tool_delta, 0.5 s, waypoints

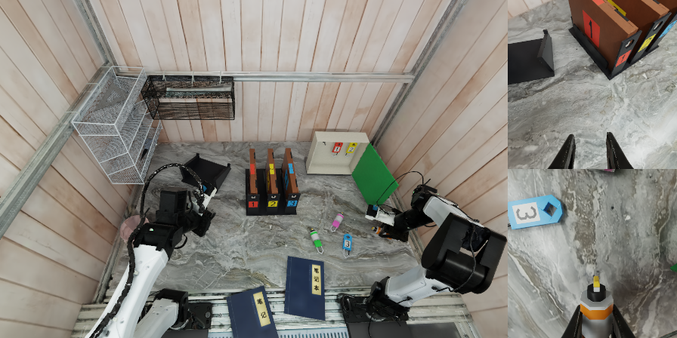R 488 820 362, -22 97 11, 45 0 89, 26. L -136 686 364, 37 70 61, 85 1 -53, 29. Camera 878, 1 78 62, 100 -1 0

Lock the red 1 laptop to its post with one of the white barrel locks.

R514495501492499535474 L500500500500500500499
